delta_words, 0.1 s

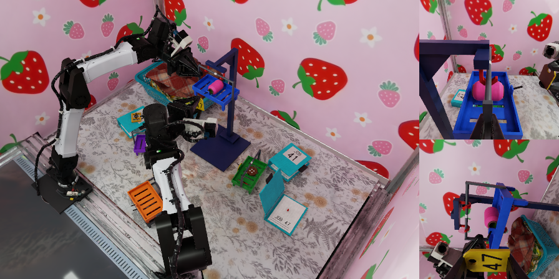R -42 665 705, 57 5 82, 8 99 -12, 42. L -42 663 853, 77 11 -62, -63 -1 -78, 8. Camera 1025, -1 76 65, 100 1 0

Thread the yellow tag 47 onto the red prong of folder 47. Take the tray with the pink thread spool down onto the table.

R right 21 down 17 near 37 tipnear 14 ccw 5 tipright 7 close 4 L right 0 tipaway 0 close 6
